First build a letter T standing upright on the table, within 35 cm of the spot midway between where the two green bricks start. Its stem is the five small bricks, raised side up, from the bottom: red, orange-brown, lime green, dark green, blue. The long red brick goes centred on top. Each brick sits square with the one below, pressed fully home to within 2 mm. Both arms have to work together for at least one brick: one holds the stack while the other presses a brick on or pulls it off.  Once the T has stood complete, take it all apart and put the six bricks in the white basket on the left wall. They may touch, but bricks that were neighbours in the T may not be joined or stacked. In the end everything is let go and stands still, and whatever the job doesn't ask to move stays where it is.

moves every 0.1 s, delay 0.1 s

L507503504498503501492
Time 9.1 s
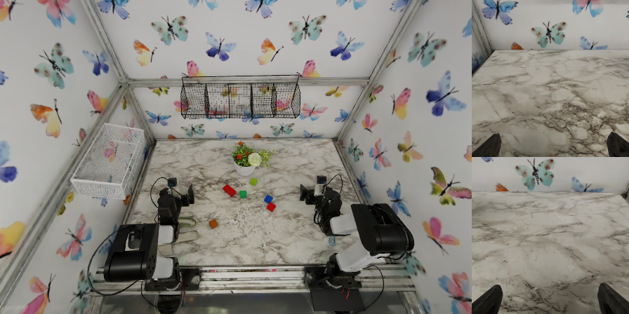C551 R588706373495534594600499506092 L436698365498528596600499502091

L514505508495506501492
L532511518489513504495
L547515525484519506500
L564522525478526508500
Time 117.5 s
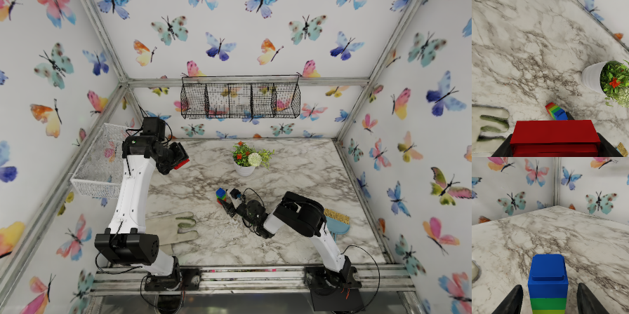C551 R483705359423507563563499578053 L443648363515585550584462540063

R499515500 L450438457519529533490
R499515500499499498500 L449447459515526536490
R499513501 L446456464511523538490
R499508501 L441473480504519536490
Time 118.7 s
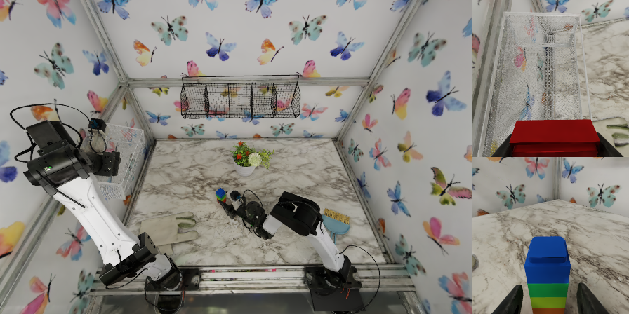C551 R483709359422509562563499578053 L400620342479571567597525504063

L496497511503503501490
L497498510502502501490
L497499508
L498499505
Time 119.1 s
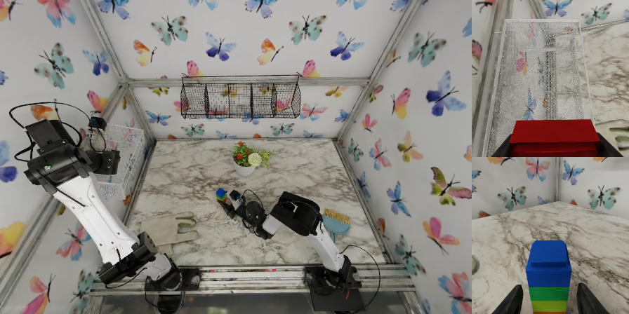C551 R482709359422509562562499578053 L399620344479569569596527503063

L499499502
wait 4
L496503501
L492506504498499500490
L486520507493498499490
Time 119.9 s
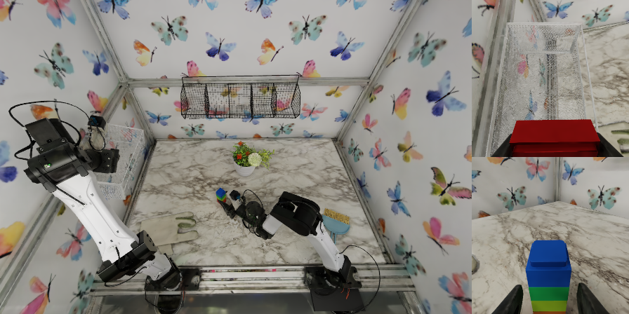C551 R482709359422509562562499578053 L398619345479569569596527502063

L480534510487496499490
L478548507480494500490
L479557502476492501490
L481554498476492501490
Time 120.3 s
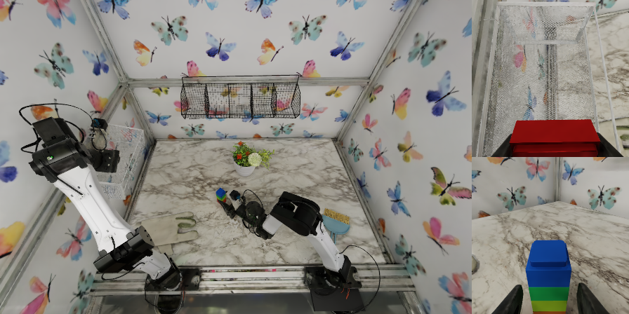C551 R482709359422509562562499578053 L394629349479577561597525501063

L482547495478492502490
L484534494483493503490
L488528493486494502490
L492517493491495502490
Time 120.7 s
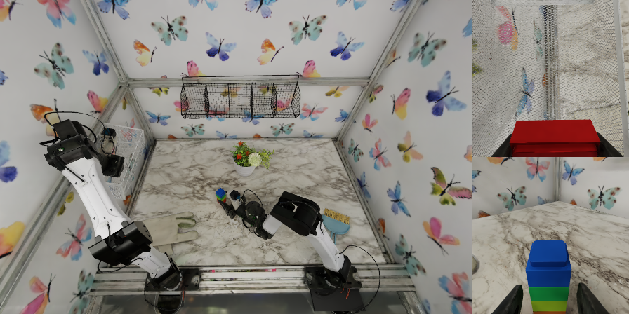C551 R482709359422509562562499578053 L390641349477587545597525501063

L494511494494496501490
L496508495495496501514
L497508496495497500507
L497508496496497500506
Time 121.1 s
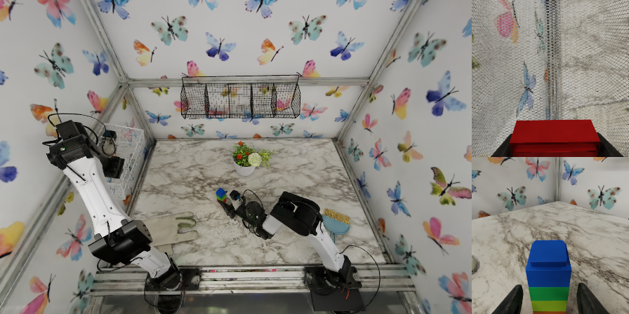C551 R482709359422509562562499578053 L389643349475588541596527501068

L497508496496497500500
L498507496496497500500
L499505497497498500500
L500503498
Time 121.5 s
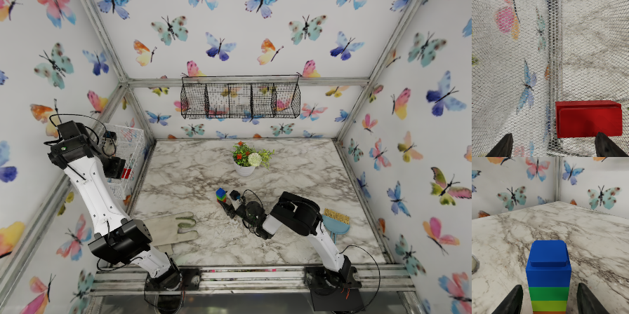C551 R482709359422509562562499578053 L389644348474588539596527502070

L501503498
L501502498
L502502498
hold
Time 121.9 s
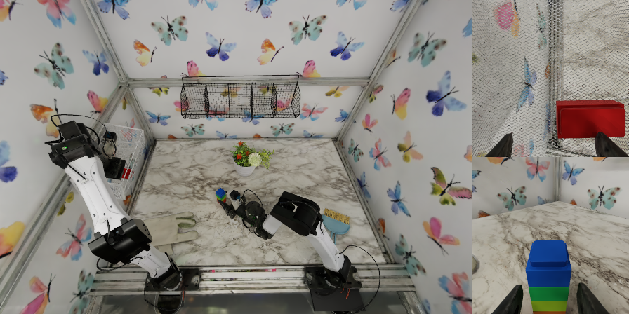C551 R482709359422509562562499578053 L388645348474589538596527503070

hold
hold
hold
hold
R500500500499500500460 L502492500503501500500
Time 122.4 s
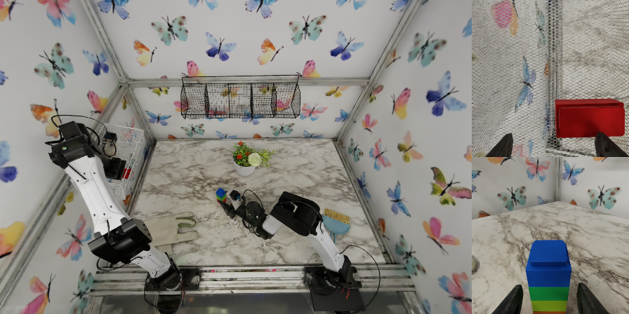C551 R482709359422509562562499578053 L389645348474589537596527503070

R500500500499501500460 L504486500506502500500
R500500500499501500466 L509466500514504500500
R500500500499500500470 L514447501523507501500
R500500500499500499470 L526432500530508499500
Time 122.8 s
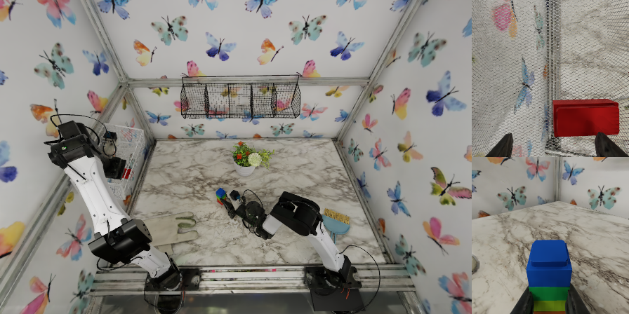C551 R482709359422509562562499578031 L390642348475588541597526503070

R500501500499500499470 L536428499532509497500
L558444501527508489500
L574465503521506480500
L583495511509500471490
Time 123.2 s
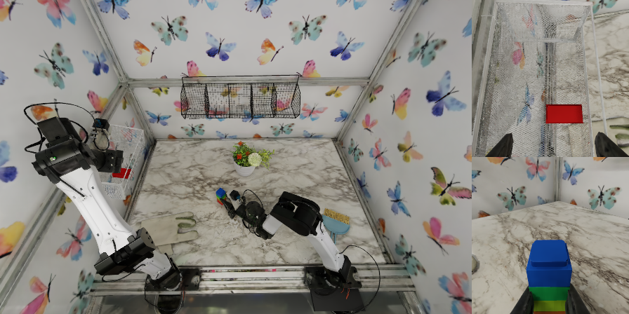C551 R482709359422509562562499578031 L400625348481574564597522504070

L583515517500495465490
L571536529489486463495
L559552537479478463500
L553561538473471468500
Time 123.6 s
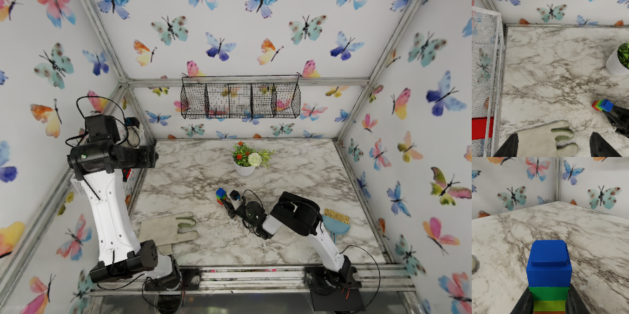C551 R482709359422509562562499578031 L429631353507579562599490502061

L553566536469468473500
L557566525469466481500
L559562517470465487500
L561562506472464494500
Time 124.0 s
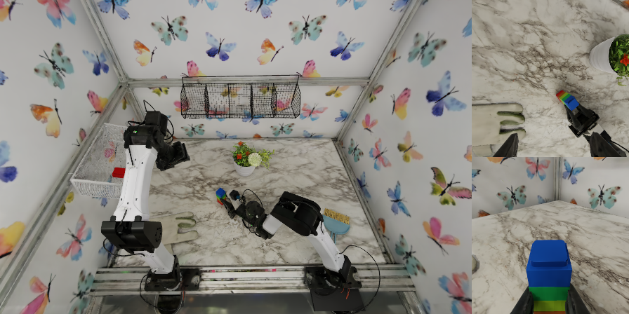C551 R482709359422509562562499578031 L450653364518593533590471532061

L560563499472464499500
L556566491475465505500
L552566488477466509500
L536566489483472509500
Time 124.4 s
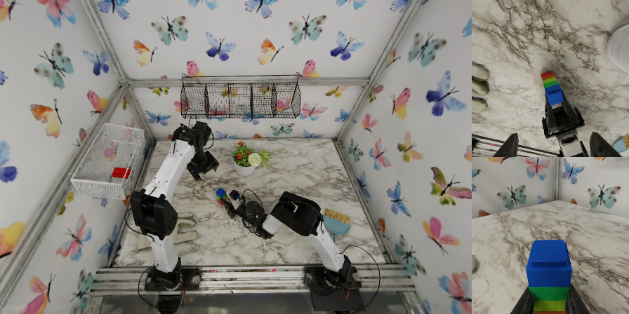C551 R482709359422509562562499578031 L473674363513599507577485562061

L523565494489477508500
L507557499495484506500
L499548506500489504500
L498534509503494502500
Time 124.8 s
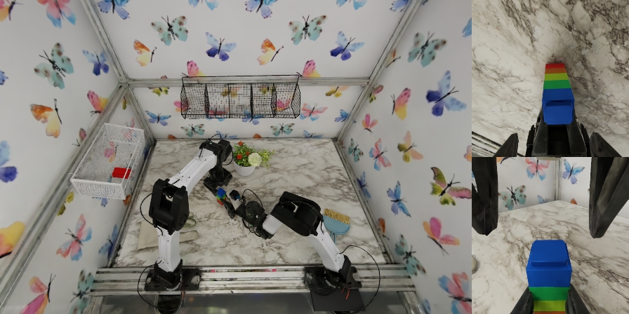C551 R482709359422509562562499578031 L482695359506600493565501576061

L499523509504497501500
L499512508503498501500
L498507506
L496504503
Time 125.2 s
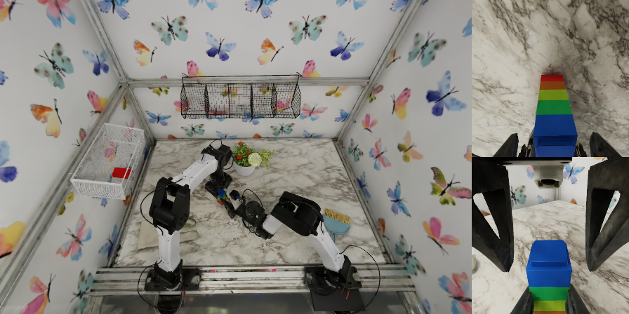C551 R482709359422509562562499578031 L483702360507600496562499578061

L496504501
L495504499
L495504499499500503500
L495504499
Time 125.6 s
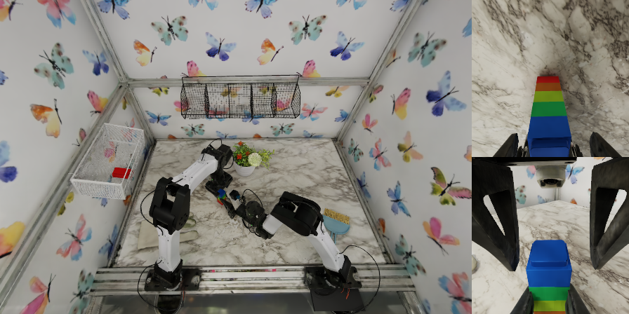C551 R482709359422509562562499578031 L483702361507600498562498578061

L496503498
L497502498
L498501498
hold
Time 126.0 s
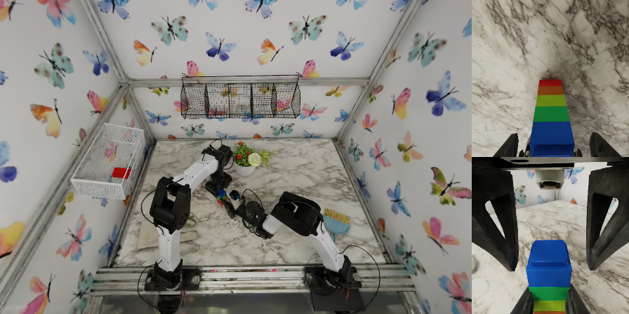C551 R482709359422509562562499578031 L482703361505600497562499578061

hold
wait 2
L500499499499500500460
R500500500 L500498500499500500460
L500499500500500500460
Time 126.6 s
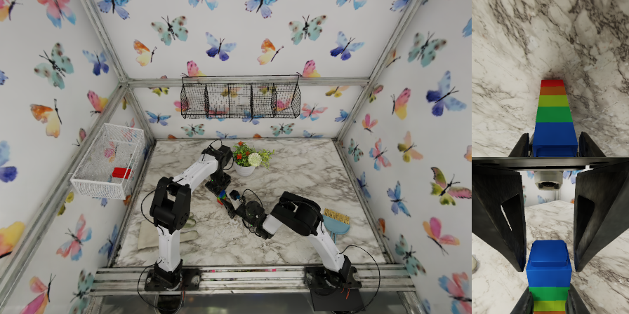C551 R482709359422509562562499578031 L482703361504600497562500578036

L500499500500500500470
L500499500500500500470
L500499500500500499470
R500502500 L500498500503500497490
R500503500 L500496500506500494490
R500506500 L500494500510500491490
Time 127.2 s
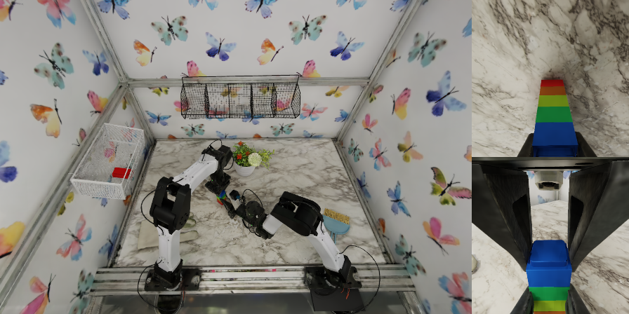C551 R482709359422510562562499578031 L482703361505600497562499578031

R500508500 L500492500512500490490
R500508500 L500489500512500490490
R501508500 L501486501512500490490
R501506501 L501481501510501491490
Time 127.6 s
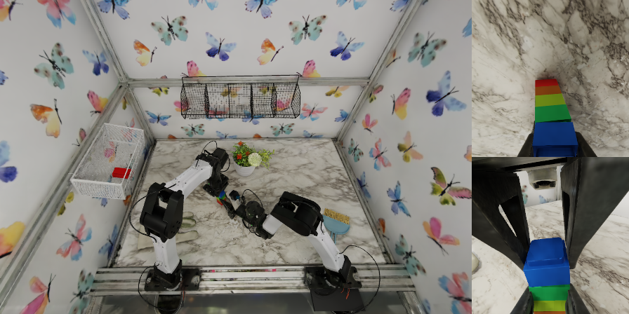C551 R482709359421509561561499579031 L481702360513599507561487578031

R502504502 L502477502508501493490
R502502503 L502474503506501494490
R503500503 L503472503506501495490
R503501503 L504475504506501495490
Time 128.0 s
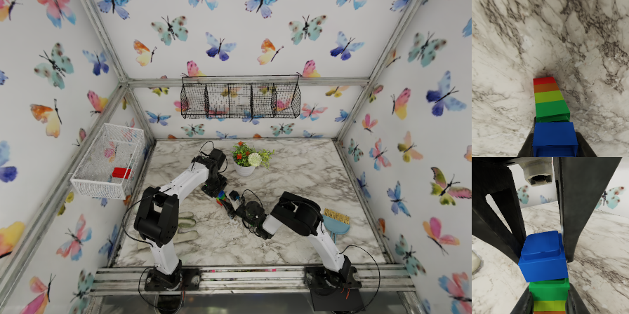C551 R482709358421509561561499579031 L480701359516598510560482578031

R503501503 L506479506506501495490
R502501503 L506482506506501495490
R502501503 L506482507506501495490
R502500503 L506482507506501495490
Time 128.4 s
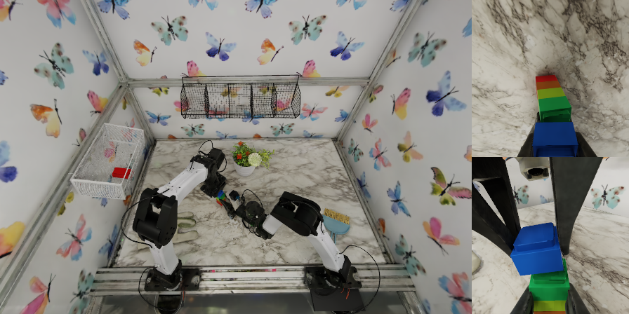C551 R482709358421510561561499579031 L480699359515598510560483578031

R502500503 L506482507506501495490
R502501503 L506484507506501496490
R502500502 L504489505504501497490
R502500502 L503496503
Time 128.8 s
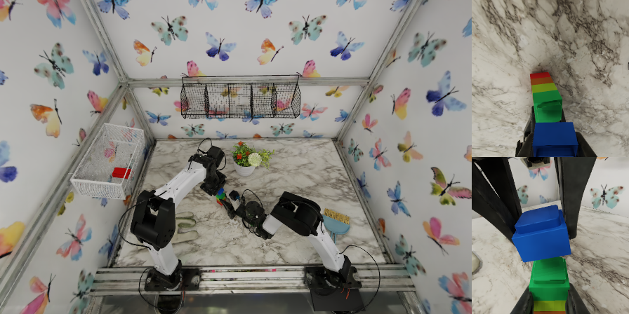C551 R482709359422510561562499579031 L481695360518597515560477577031

R501500502
R501501501 L500502501
L500502501
L500502501
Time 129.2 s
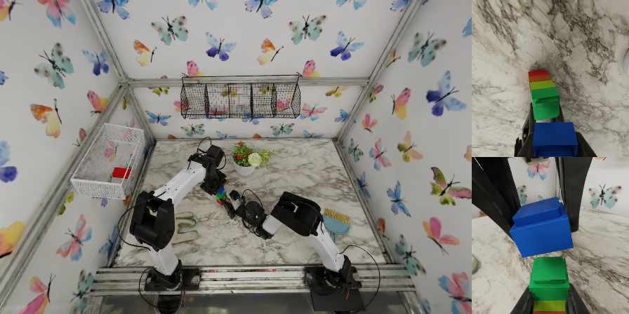C551 R482709359422510562562499578031 L481694360519597515560476576031

L500502501
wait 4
L500502500
R500500500501500500524 L496494503501501500490
R500500500500500500524 L493487506503503500490
R500499500500500501521 L480468517509508501490
R497492497502498503500 L470452524515513501490
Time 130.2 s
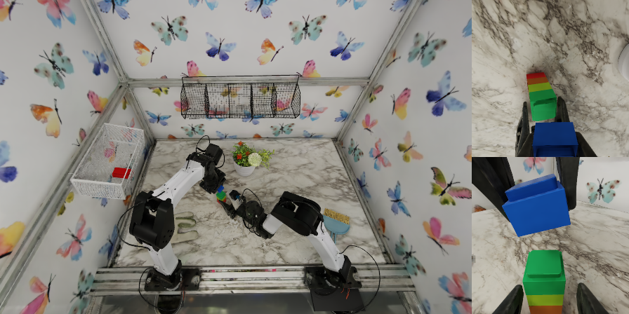C551 R483711360424514563564499577053 L480692362520597517561474575031

R496489496503498505500 L456436529521518503490
R496489496503498505500 L449428528524522506490
R496491496503498504500 L445424521526524510490
R497494497502498503500 L445425515526525513490
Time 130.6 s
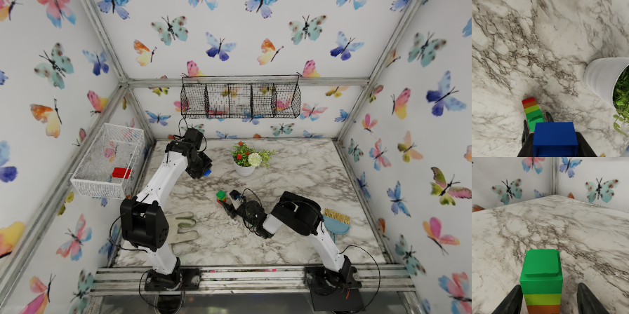C551 R483710360424512564564499577053 L462671375520590538571460557031

R498501498 L444428505525526518490
R498507498 L443428500525525521490
R498510498 L444427492525524525490
R497509499500500500500 L445426486525523528490
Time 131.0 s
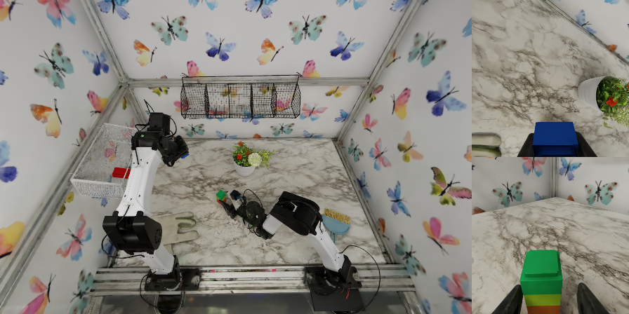C551 R484713360424512564564499577053 L440648378513580558587463532031

R497504499 L446428480523522532490
R496499500 L445431477521521535490
R495496499 L442447480514518536490
R495496499 L438462484509515536490
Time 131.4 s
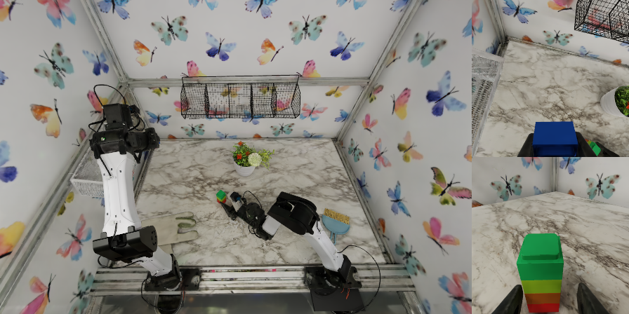C551 R484715360424513563564499577053 L422629373500569573598484515031

R495495499 L438483491501512533490
R495495499 L438501500495510530490
R495495500 L452524505487508522490
R495495500 L463539505481505515490
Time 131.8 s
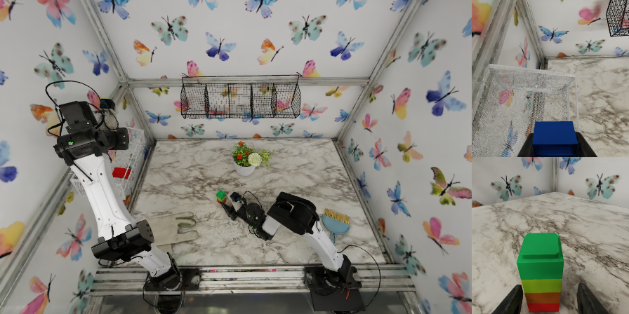C551 R484715360424513563564499577053 L399622368483564575598515509031

R496496500 L477545503478501509490
R497497499 L482546501478498506490
R499499500 L485543499479496504490
L487539498480495503490
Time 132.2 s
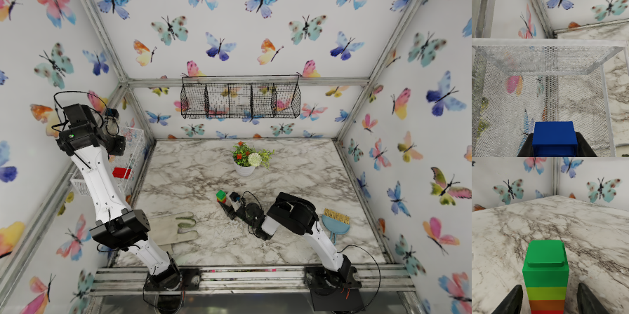C551 R483714359423511563563499577053 L391636369479578559597524503031

L492530499484496502490
L494522499489497502490
L497511498494498502490
L499504499497499502490
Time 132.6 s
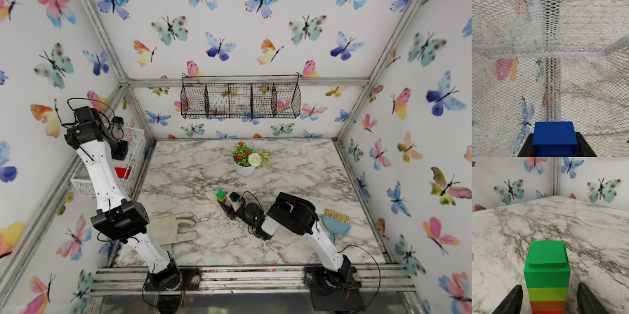C551 R483714359423511563563499577053 L388645369477586546597525503031

L500504500498499501516
L501503501498500501516
L501503502499500501515
L501503502
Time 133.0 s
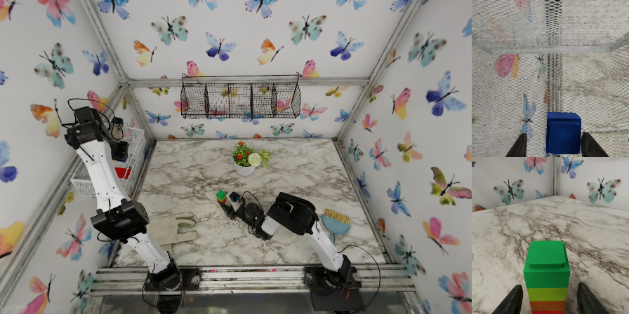C551 R483714360423511563563499577053 L388646369476586544597526503045

L501503503
L500503502
L499502502
L499501502
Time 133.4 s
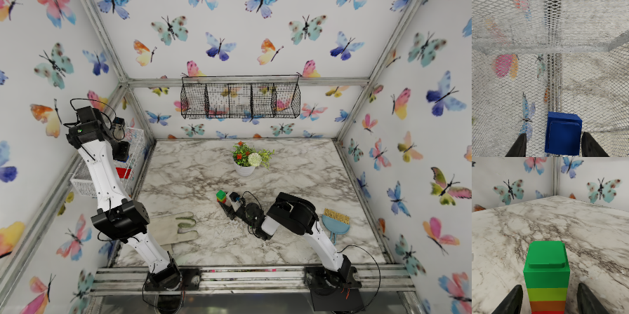C551 R483714360423511563563499577053 L388646369475587544596526502046

L499500502
hold
hold
hold
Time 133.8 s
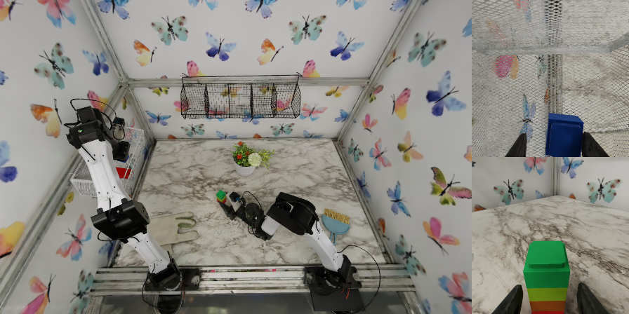C551 R483714360423511563563499577053 L388646369475586544596527502046

hold
hold
R500500500500500500460 L502493500503501500500
R500500500500500500460 L504486500506502500500
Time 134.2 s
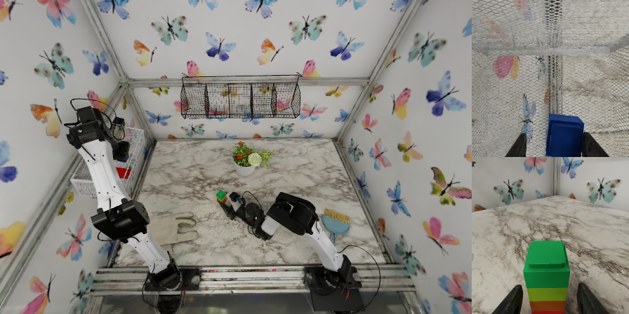C551 R483714360423511563563499577044 L388646369475586544596527502046

R500500500500500500466 L509467499515504500500
R500500500500500500470 L515448499523507500500
R500501500500500500470 L528431498530509498500
R500501500500500500470 L535420497535509496500
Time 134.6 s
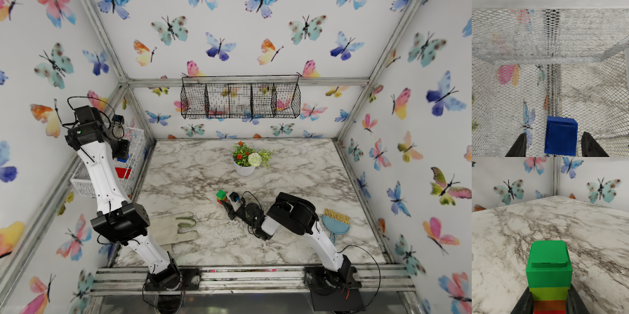C551 R483714360423511563563499577031 L390641370477581553596526502046

L555439498529506487500
L572460501521504478500
L584493507508500469514
L587514512500496464514
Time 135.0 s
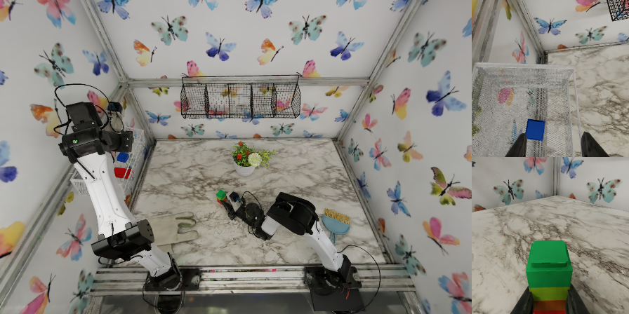C551 R483714360423511563563499577031 L406625369487567573599516503049

L577540514488488462508
L569554515480482463500
L562562511474476468500
L561572508468473472500
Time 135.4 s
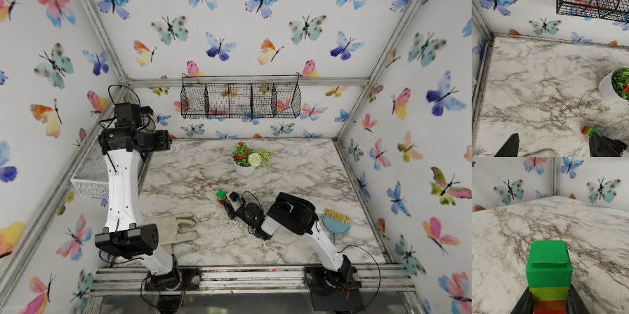C551 R482714360423511563563499577031 L434637375510576564598481507059

L560576497465471478500
L560574488464469483500
L558571476465467490500
L557569469465466496500
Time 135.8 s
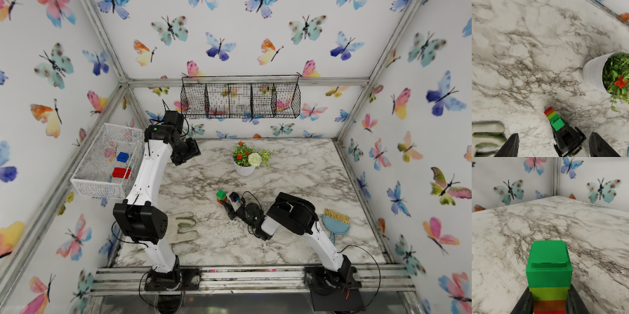C551 R482714360423511563563499577031 L457661376518592536588469536059

L551569461466466503500
L546569458468466508500
L529568463474471509500
L517567471481476509500
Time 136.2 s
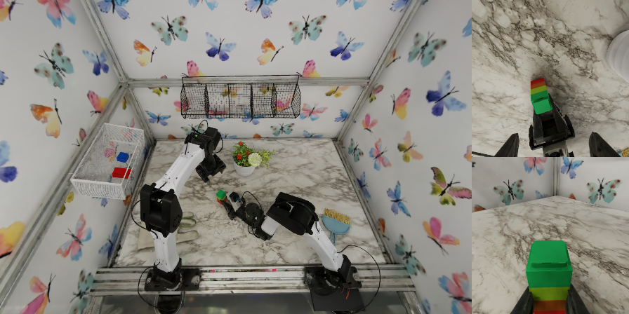C551 R482714360423511563563499577031 L479684366512599507575486564059

L503557484490483506500
L496549496497488504500
L496533502500493503500
L497522504501496502500
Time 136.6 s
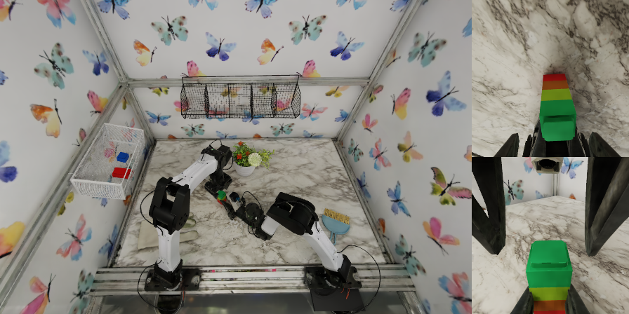C551 R482714360423511563563499577031 L482703360506600495565500576059

L497511504501497502500
L495506500
L494503497498498503500
L494503495497499503500
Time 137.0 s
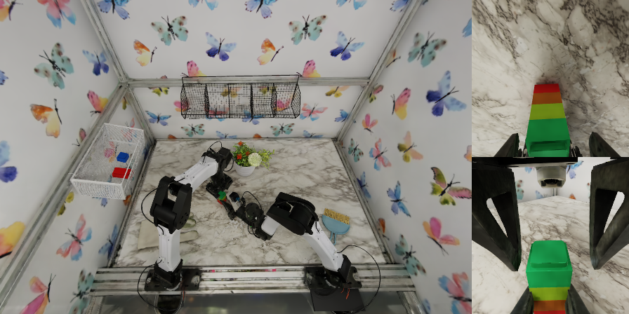C551 R482714360423511563563499577031 L483707362508600499564496577060

L493503494497499503500
L493503493496499503500
L493503493496499503500
L494502494497499503500
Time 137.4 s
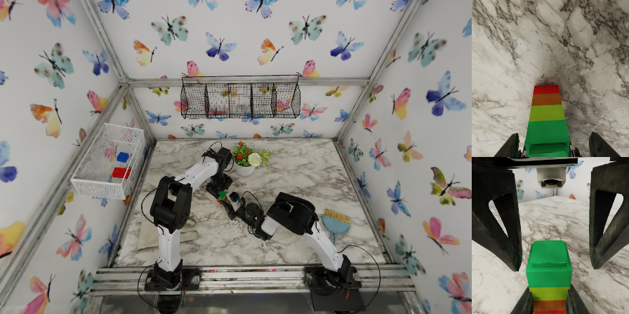C551 R482714360423511563563499577031 L483707362507600498563497577060

L495501496498499502500
L497500497
L498500498
hold
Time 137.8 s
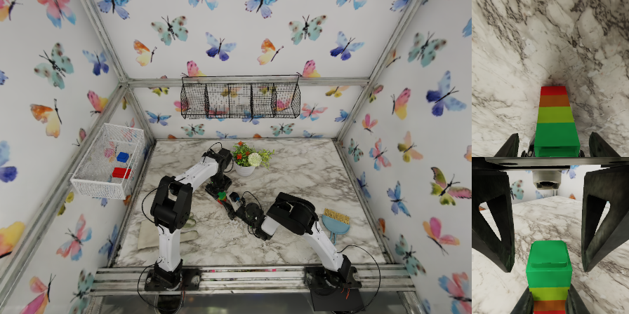C551 R482714360423511563563499577031 L482708361505600496563500578060

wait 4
L501498501
L501498501
L501498501
L501498501
L501498501500500500460
R501500500 L501498501500501500460
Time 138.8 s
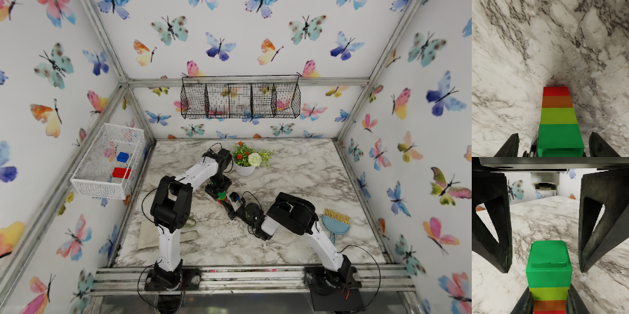C551 R482714360423510563563499577031 L481708360505600496563500578050

L501498501500501500460
L500498500500501500470
L500499500500501500470
R501501500 L500499500500501500470
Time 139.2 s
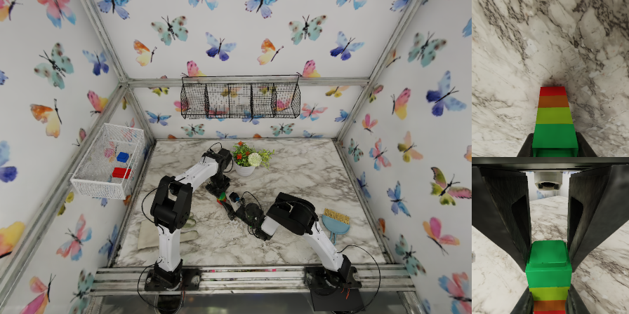C551 R482714359423510563563499578031 L481708361505600496563500578031

R501502500 L500498500503500497490
R501504500 L500496500506500495490
R500506500 L500494499510500492490
R500508500 L500492500512500489490
R501508500 L500489500513501489490
R502508502 L501487502513501488490
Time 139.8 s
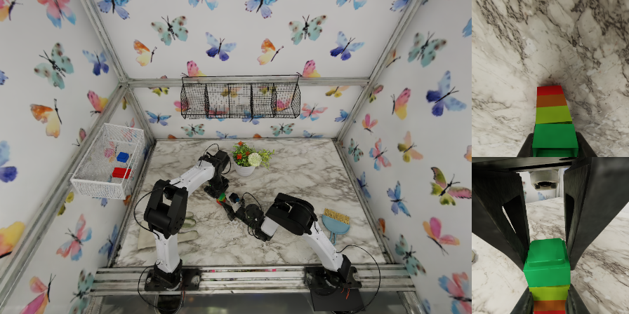C551 R482714358422509562562499578031 L481707360510599504562491578031

R502506503498501498490 L502482504511501491490
R503505504498501497490 L502479505509501493490
R503505504497501497490 L502479505507501495490
R502500503498501498490 L503481504505501496490
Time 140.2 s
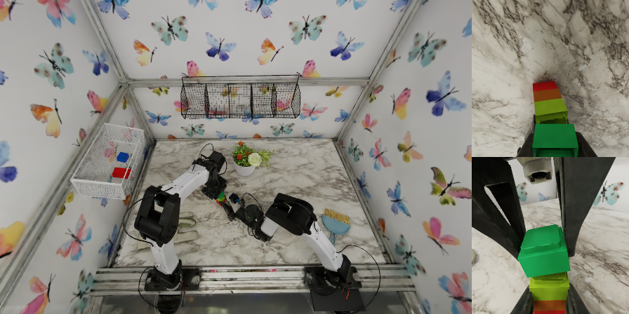C551 R482714358422508562562499578031 L480704359516598511561481577031

R502501503498501498490 L504486503504502496490
R502501503498501498490 L505488504504502496490
R502501503498501498490 L505490505504502496490
R502500503498501498490 L505490505504501496490
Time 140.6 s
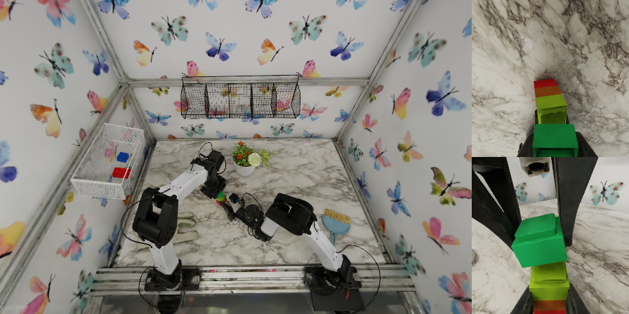C551 R482714358422508562562499578031 L480702359516598511561481577031

R502501503498501498490 L506490506504501496490
R502501503498501498490 L506490506505501496490
R502501503 L506491506504501496490
R502501502 L505493505504501497490
